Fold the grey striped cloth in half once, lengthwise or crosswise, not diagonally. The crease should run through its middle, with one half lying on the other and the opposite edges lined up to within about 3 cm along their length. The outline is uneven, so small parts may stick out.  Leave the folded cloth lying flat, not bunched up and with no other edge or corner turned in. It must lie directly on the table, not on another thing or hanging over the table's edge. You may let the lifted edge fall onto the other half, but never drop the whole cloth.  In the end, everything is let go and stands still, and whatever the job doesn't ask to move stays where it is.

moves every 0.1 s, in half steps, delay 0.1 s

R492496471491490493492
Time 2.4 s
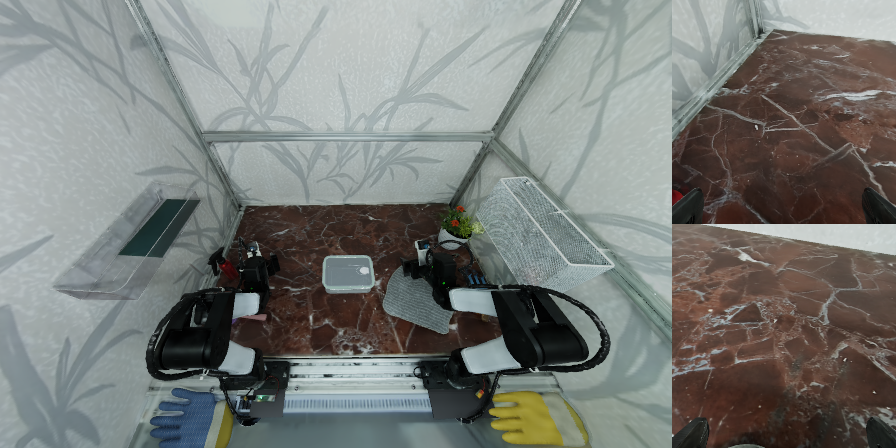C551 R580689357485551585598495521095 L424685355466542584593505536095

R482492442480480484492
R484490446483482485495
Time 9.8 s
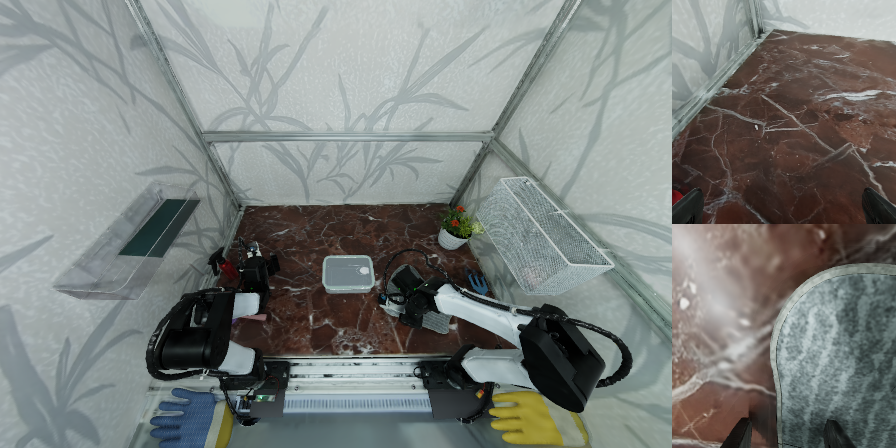C551 R564702301498600502537499593043 L424685355466542584593505536095

R502500499500500500460
R499502492496500502478
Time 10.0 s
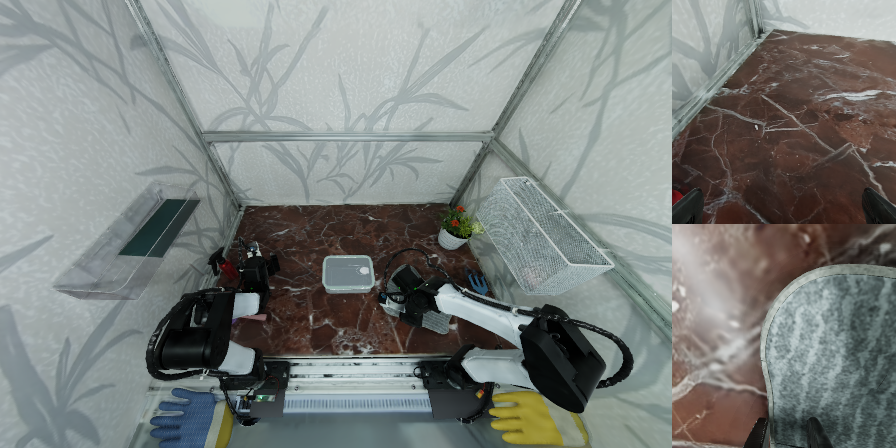C551 R563701303497600504538498593009 L424685355466542584593505536095

R505508491496500495493
R507508491496500495493
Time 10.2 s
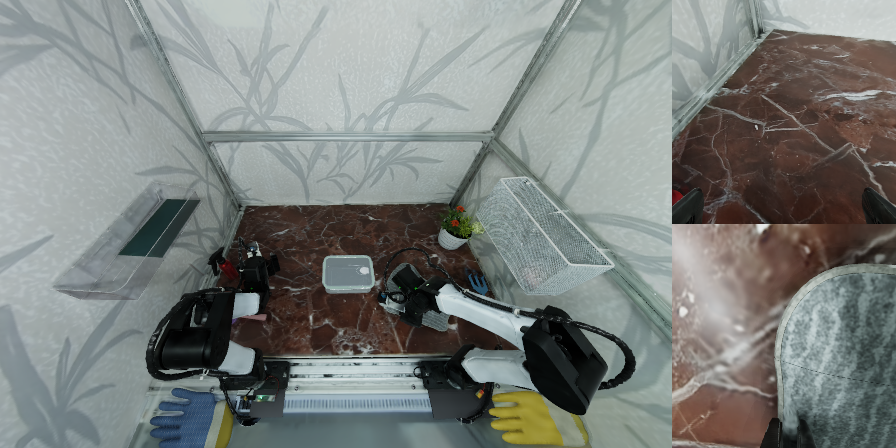C551 R563701303497600504538498593009 L424685355466542584593505536095

R509508490496500495493
R510474494497500503493
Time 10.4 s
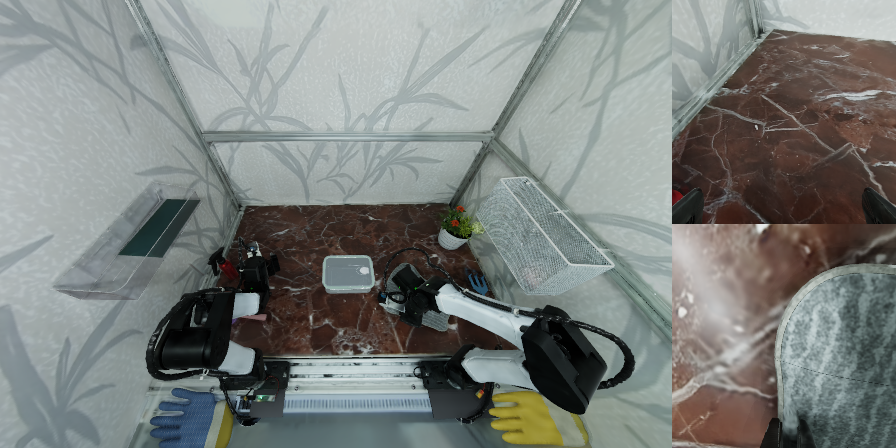C551 R563701303497600504538498593009 L424685355466542584593505536095

R514442498499502509493
R521406515504506516493
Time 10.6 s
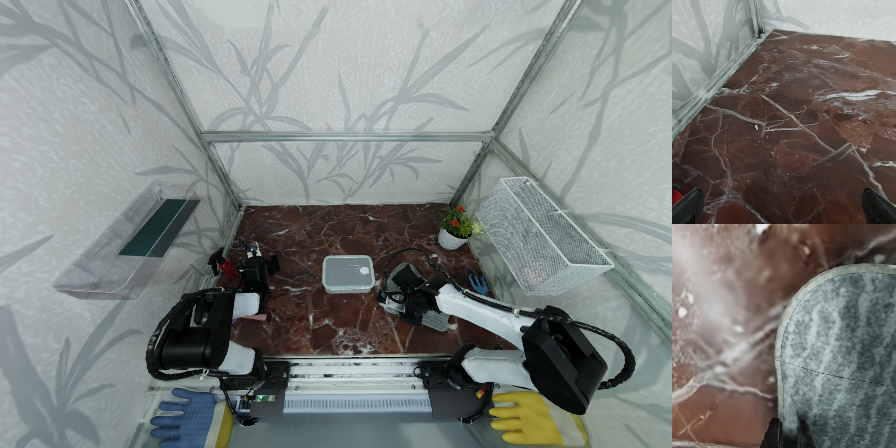C551 R564699303496600505539497592009 L424685355466542584593505536095

R527382528506508519493
R539390542500510520493
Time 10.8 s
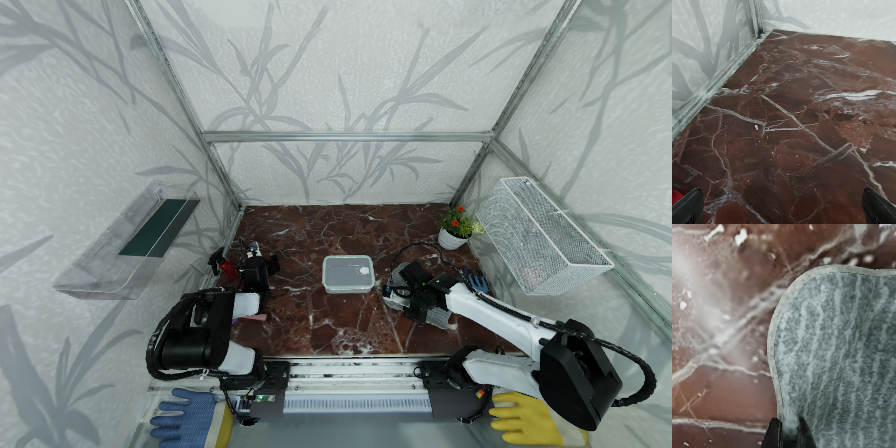C551 R566690308490599512543494590009 L424685355466542584593505536095

R549406544491510519493
R549440544481508517493
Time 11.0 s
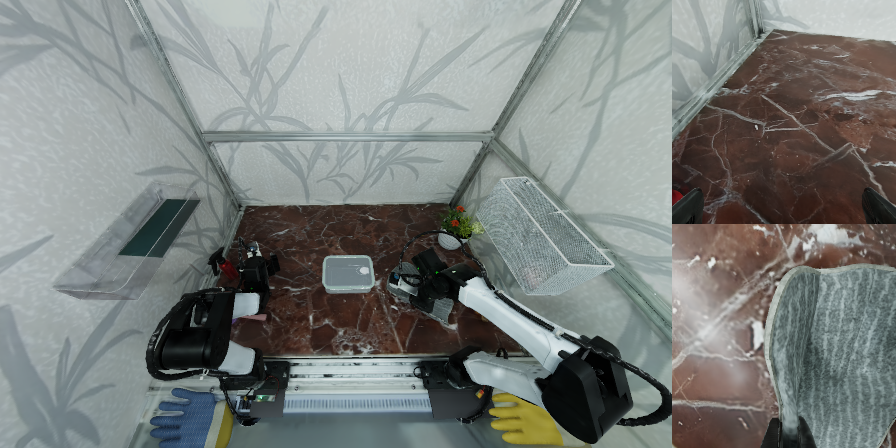C551 R571681315486598515550494587009 L424685355466542584593505536095

R543466540472504516493
R534484534470502517493
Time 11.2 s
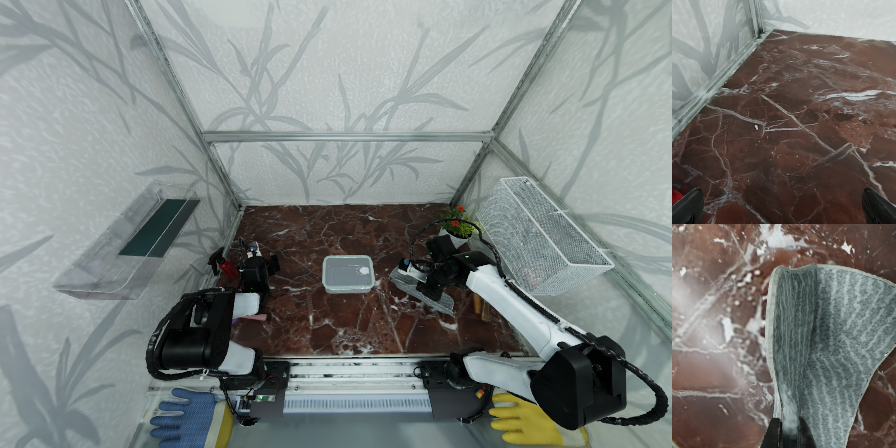C551 R576677322484598513554498584009 L424685355466542584593505536095

R532498534470504517493
R531506537472506516493
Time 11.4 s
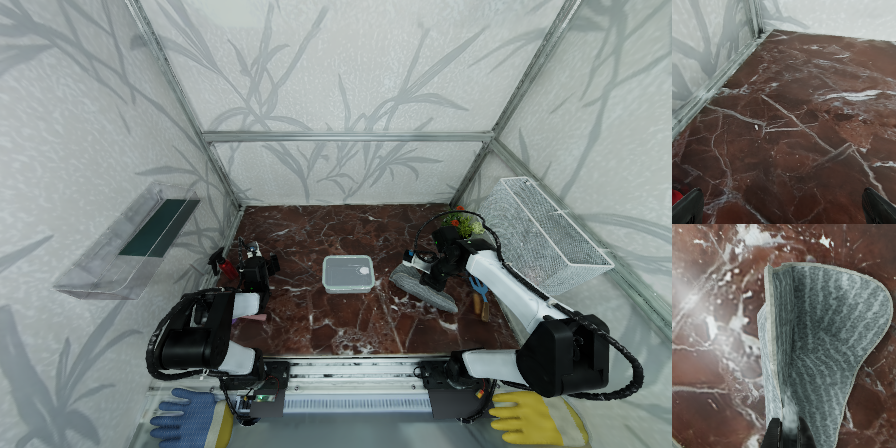C551 R579677326481598507556505582009 L424685355466542584593505536095

R529512538471506514493
R526528535469506513493
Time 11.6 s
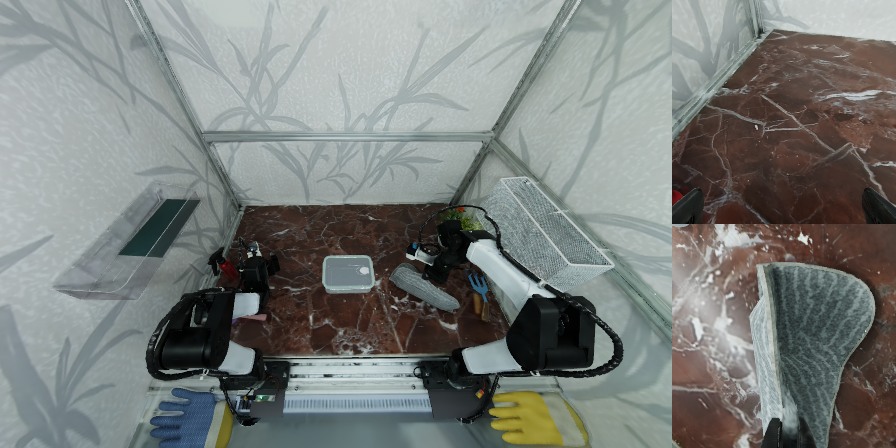C551 R583679332479598503559510580009 L424685355466542584593505536095

R522536526470504511493
R518538516470504511493
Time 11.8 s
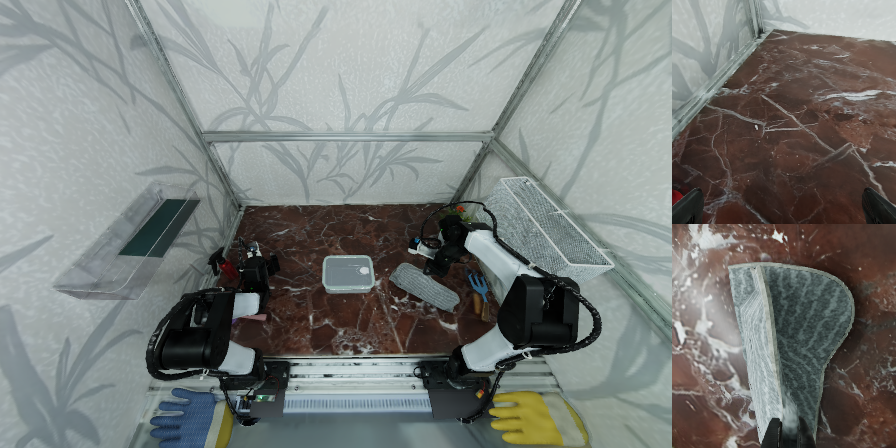C551 R586682337477597498561516578009 L424685355466542584593505536095

R508526503475502508493
R504520498478502509493
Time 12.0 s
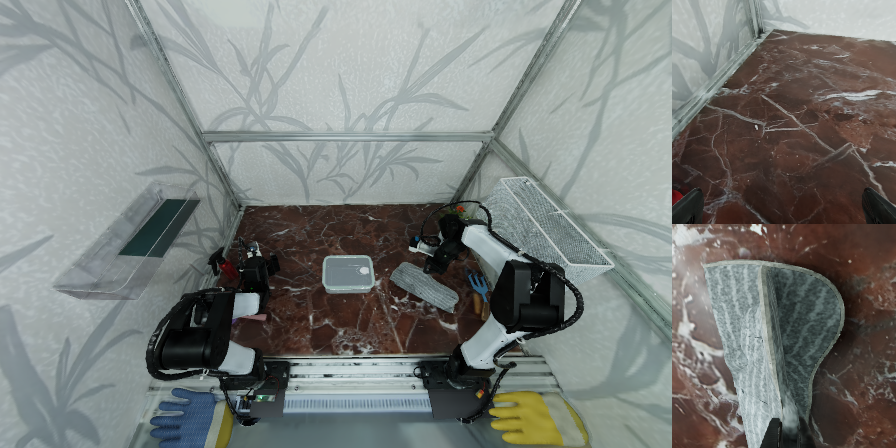C551 R588686339477597493562520576009 L424685355466542584593505536095

R500518494482500508493
R499518492482500508493
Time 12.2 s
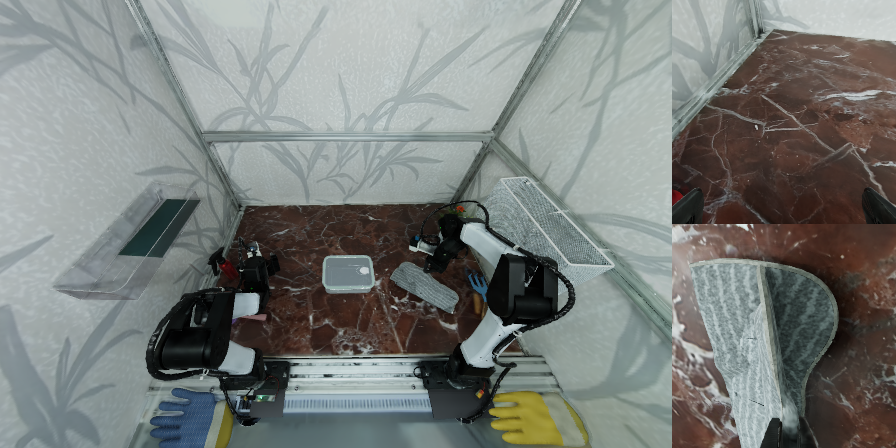C551 R589688340476597491562523575009 L424685355466542584593505536095

R498518490482500508493
R496514491483500507493
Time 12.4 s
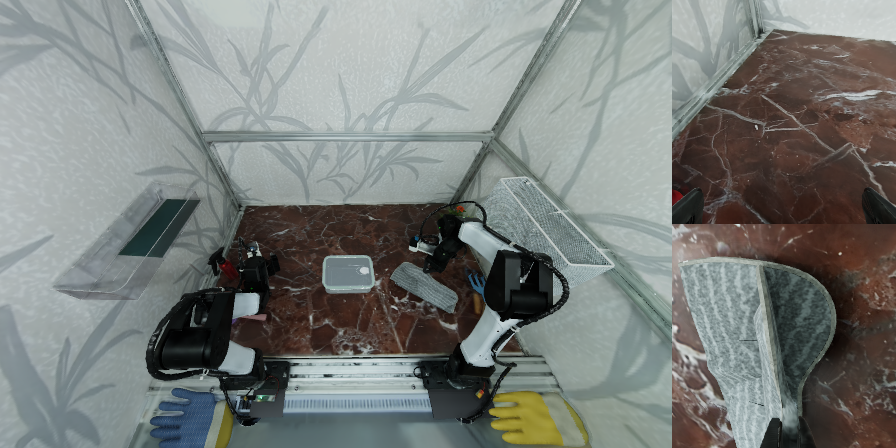C551 R589690341476596489563524574009 L424685355466542584593505536095

R495512489483500507493
R495512487483500507493
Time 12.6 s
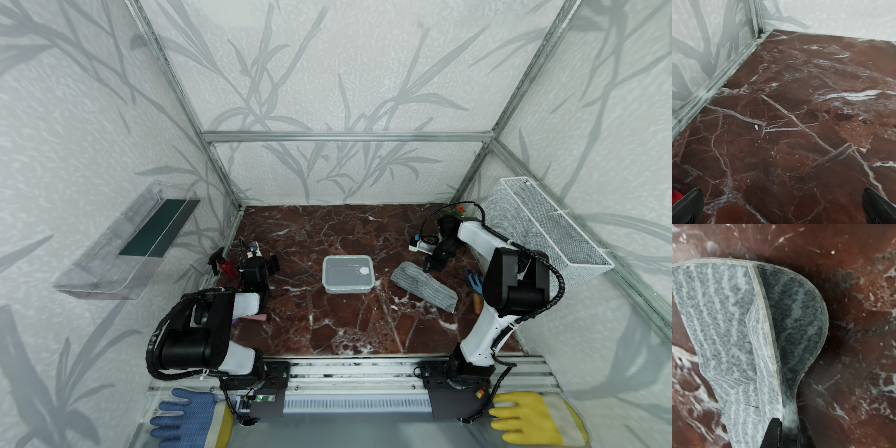C551 R590691342476596488563525574009 L424685355466542584593505536095

R496512486483500507493
R496512484483500507493
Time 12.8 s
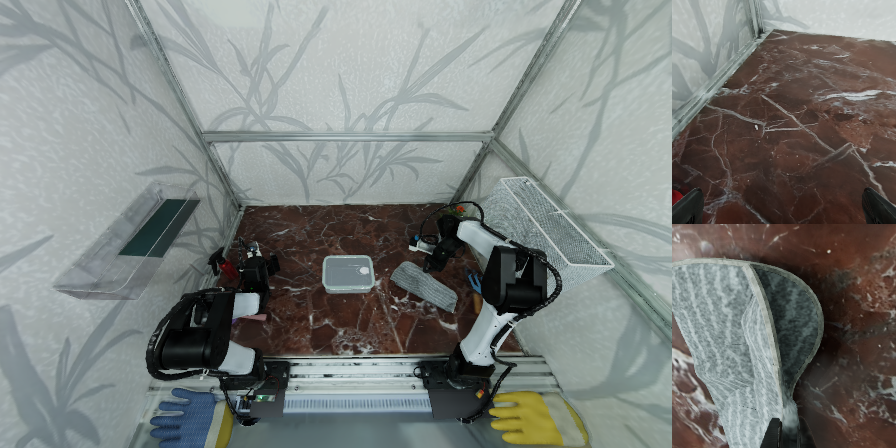C551 R590692342476596487563526573009 L424685355466542584593505536095

R493510483484500509493
R492506482486500508493
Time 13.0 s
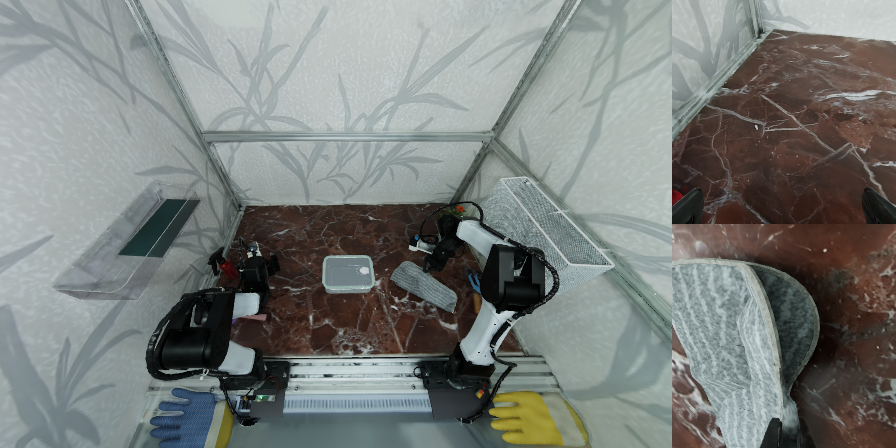C551 R591693343475596487563527573009 L424685355466542584593505536095

R490504480486498508493
R489502479487498505493
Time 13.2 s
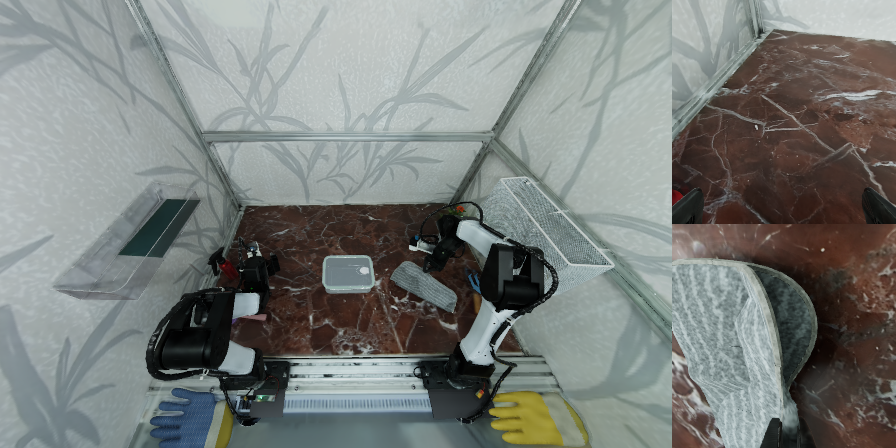C551 R591693343475596486563527572009 L424685355466542584593505536095

R489502479487498505493
R491502480487500505493
R493502479487500505493
R493502479487500505493
R491502480487500505493
R491502480487500505493
R491502480487500505493
R491502480487500505493
R491502480487500505493
R491502480487500505493
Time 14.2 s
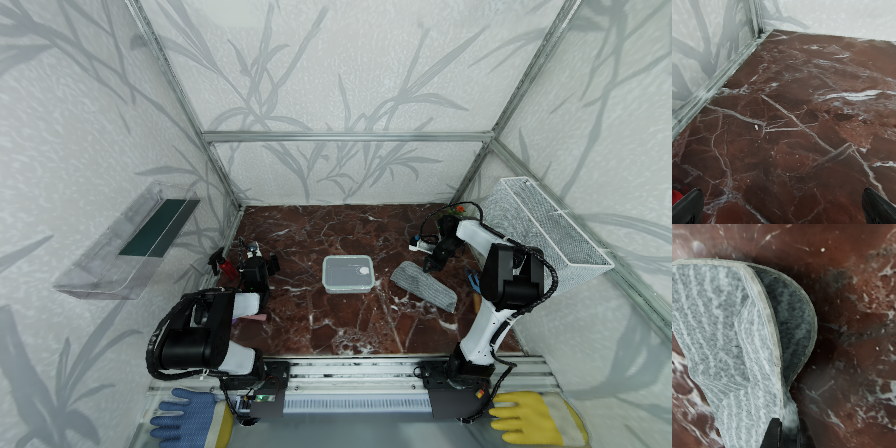C551 R591693343474596486563528572009 L424685355466542584593505536095

R493502479489500505493
R494500481491498504493
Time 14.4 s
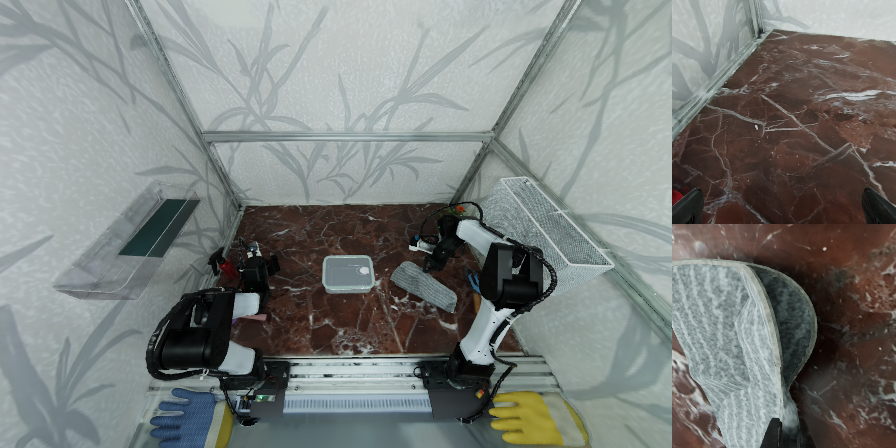C551 R590693342473595484563530571009 L424685355466542584593505536095

R496500484493498503493
R496500486493498503493
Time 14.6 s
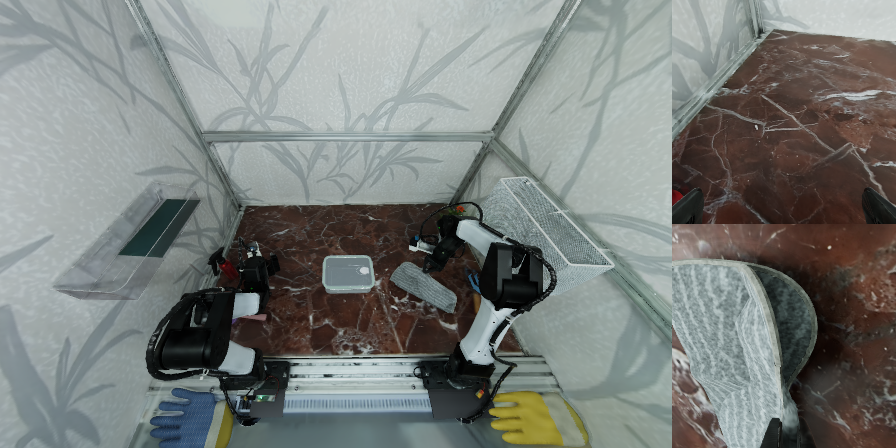C551 R590693342473595484563530571009 L424685355466542584593505536095

R496500486494498500493
R497500488494498500493
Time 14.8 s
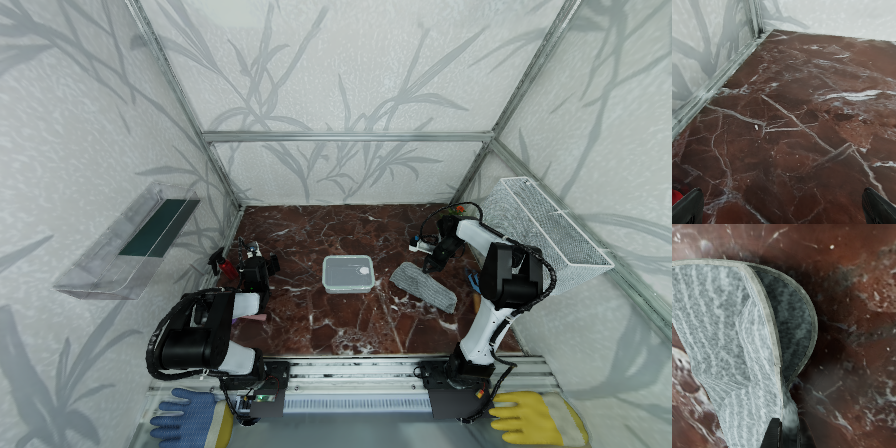C551 R590693342473595483563531571009 L424685355466542584593505536095

R497500488
R497500488
R497500488
R497500488
R498500490
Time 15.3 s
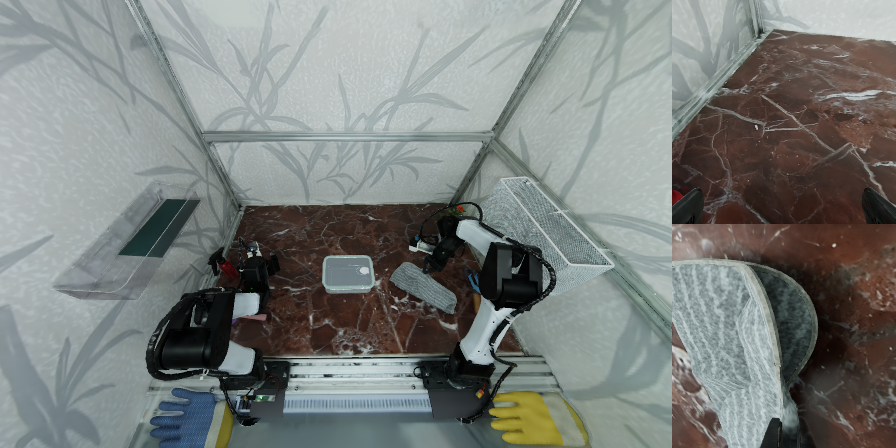C551 R590693341472595483563531571009 L424685355466542584593505536095

R499500492
R499500492
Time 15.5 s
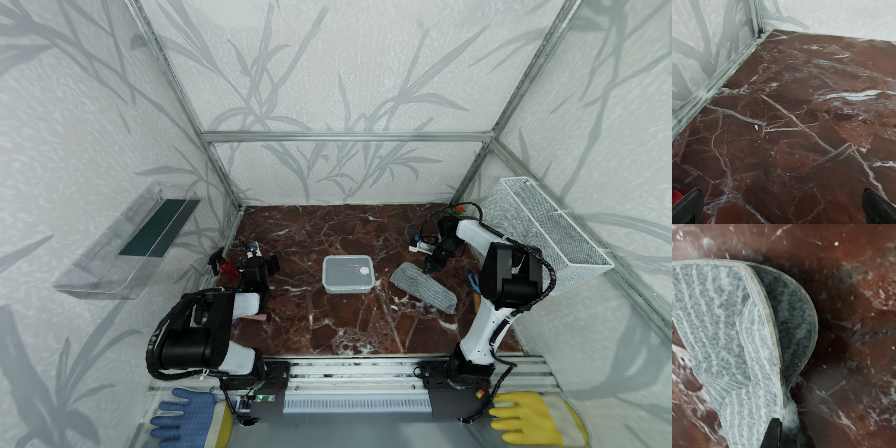C551 R590693341472594482563532571009 L424685355466542584593505536095

R499500492
R499500492498498501523
R499500492498498501523
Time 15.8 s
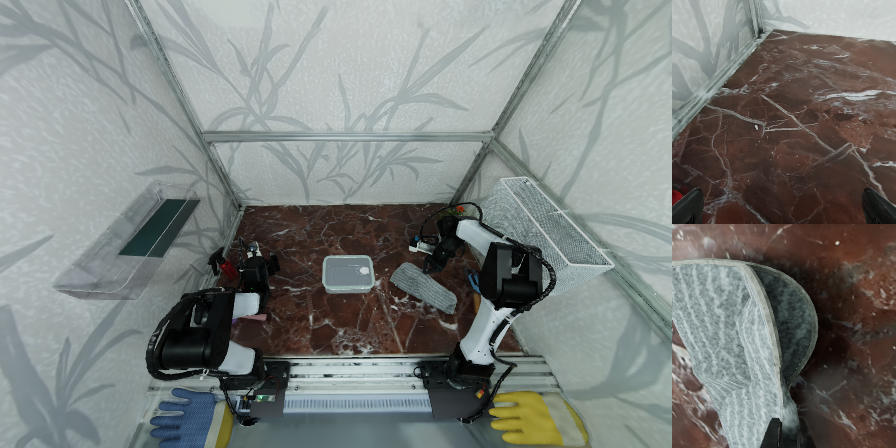C551 R590693341472594482563532571012 L424685355466542584593505536095

R500500494498500501518
R500500494
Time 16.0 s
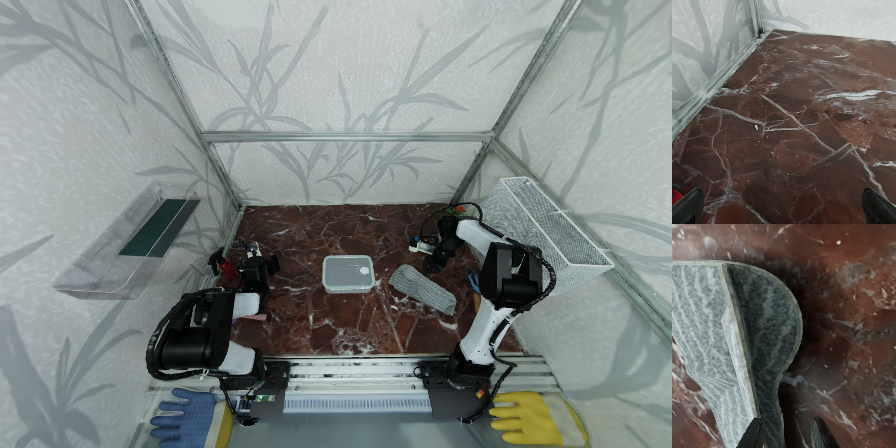C551 R590693341472594482563532571030 L424685355466542584593505536095

R500500494
R500500494
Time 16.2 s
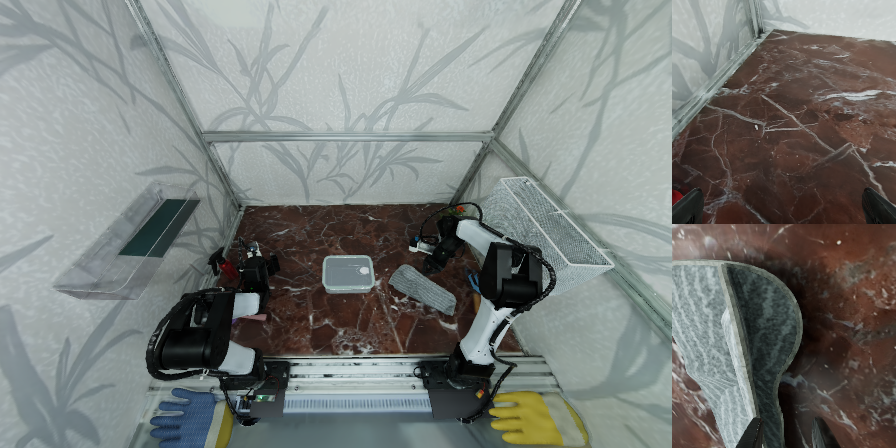C551 R590693341472594482563532571030 L424685355466542584593505536095

R505476502496498495513
R509452511494494490513
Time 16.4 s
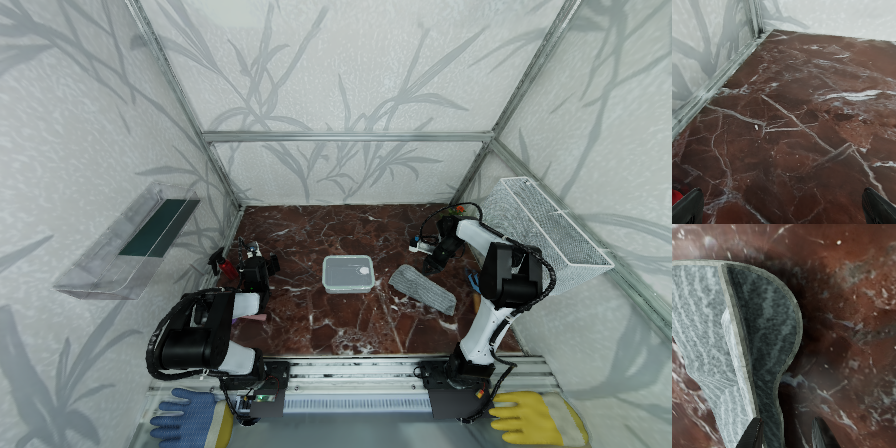C551 R590692341472594481563533571039 L424685355466542584593505536095

R514418518506496482507
R514396518516496476500
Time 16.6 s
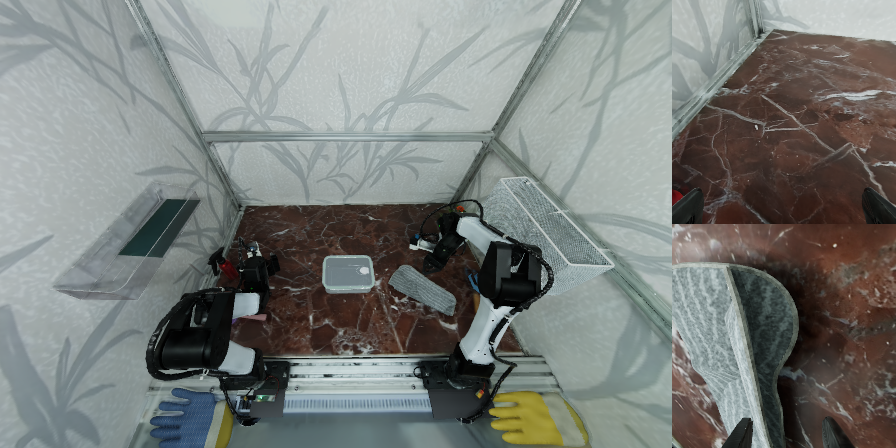C551 R591688344474595482563530572042 L424685355466542584593505536095

R511388500521500472500
R510374498528502469500
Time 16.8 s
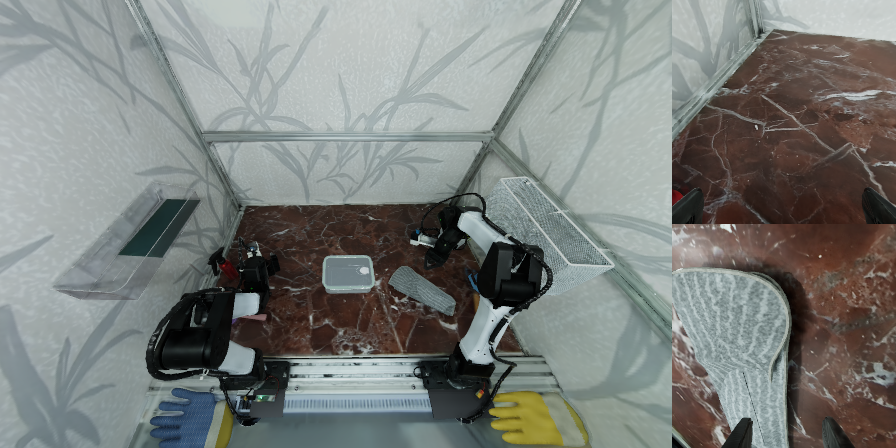C551 R591680344481597486563523574042 L424685355466542584593505536095

R510402498524502475500
R511438500516504482500
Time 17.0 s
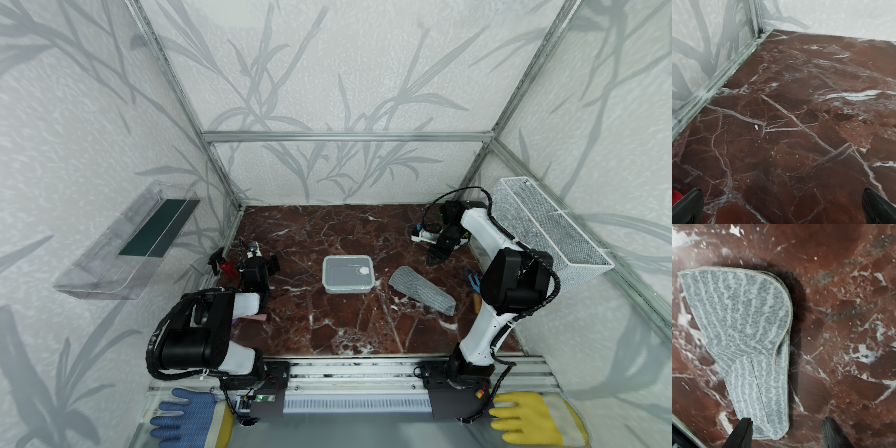C551 R591672344486599492564516575042 L424685355466542584593505536095

R511474500506504489500
R510486502505504491500
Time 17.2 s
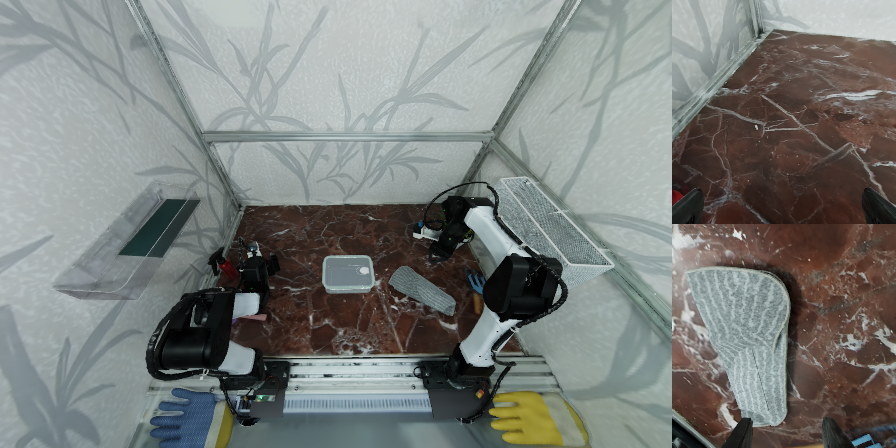C551 R592671344487599492565515575042 L424685355466542584593505536095

R507486506506502493500
R505486507506502493500
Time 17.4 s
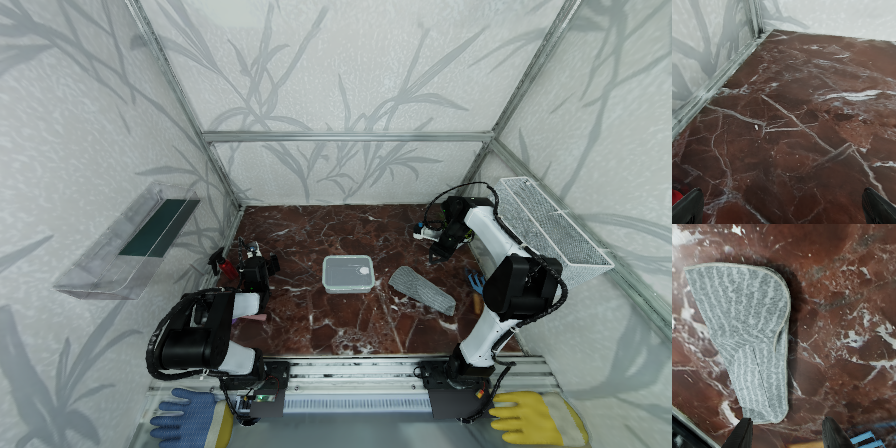C551 R592671344487599491565515575042 L424685355466542584593505536095

R505486507507502495500
R506486508508502494500
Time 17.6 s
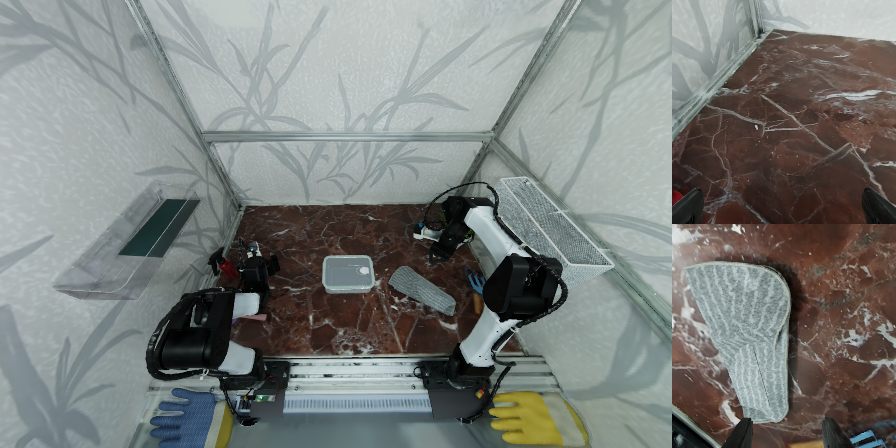C551 R592671343488599491565515574042 L424685355466542584593505536095

R506486508508502494500
R504486509508502494500
R504486509508502494500
R504486509508502494500
R506486508508500494500
R506486508508500494500
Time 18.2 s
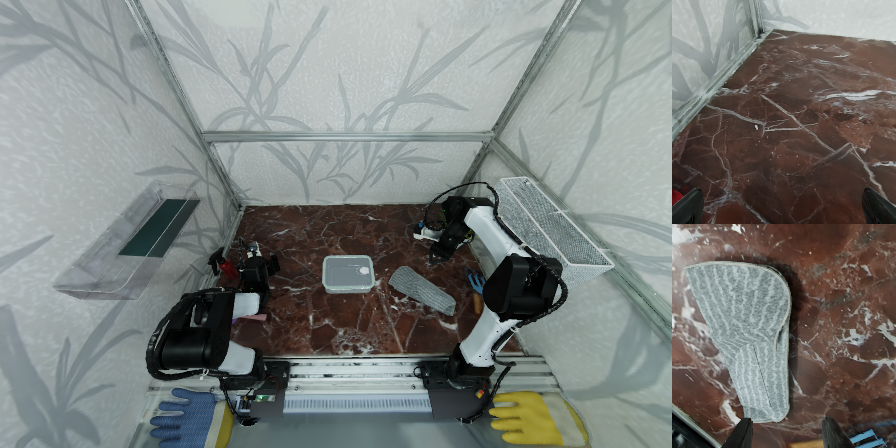C551 R592671343488599491565515574042 L424685355466542584593505536095

R504486509508500494500
R504486509507500497500
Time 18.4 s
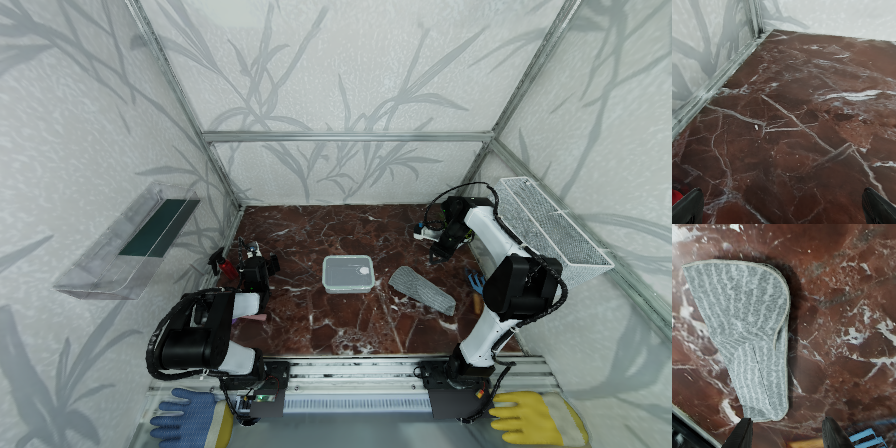C551 R592671343488599491566515574042 L424685355466542584593505536095

R502486510507500497500
R502486510507500497500
R501488508507500497500
